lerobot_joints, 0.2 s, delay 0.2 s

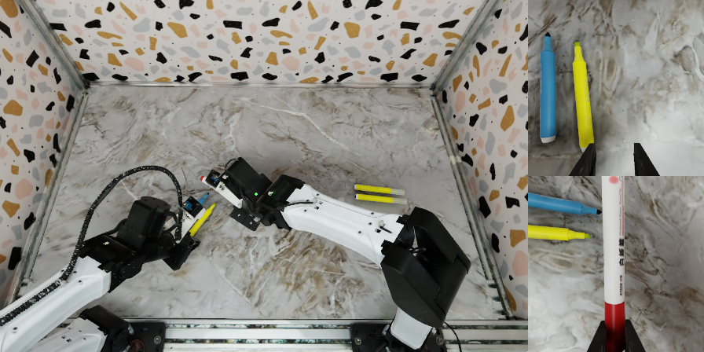R joints 52 107 76 -33 8 -11, 294 31 87, 39 26 -88, 83 -51 22, 15. L joints -27 63 26 -22 11 9, 214 160 56, 37 -41 -83, -64 -76 8, 30. Camera -27 -9 819, 47 0 -88, 0 -100 0
{"right_j1.pos": 51.7, "right_j2.pos": 106.6, "right_j3.pos": 76.0, "right_j4.pos": -32.7, "right_j5.pos": 8.3, "right_j6.pos": -11.5, "right_grip.pos": 16, "left_j1.pos": -27.1, "left_j2.pos": 62.7, "left_j3.pos": 26.0, "left_j4.pos": -21.9, "left_j5.pos": 10.9, "left_j6.pos": 8.9, "left_grip.pos": 32}

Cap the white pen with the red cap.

{"right_j1.pos": 54.9, "right_j2.pos": 110.5, "right_j3.pos": 78.0, "right_j4.pos": -44.7, "right_j5.pos": 15.3, "right_j6.pos": 46.0, "right_grip.pos": 0, "left_j1.pos": -25.5, "left_j2.pos": 62.2, "left_j3.pos": 25.4, "left_j4.pos": -19.1, "left_j5.pos": 4.4, "left_j6.pos": 7.3, "left_grip.pos": 34}
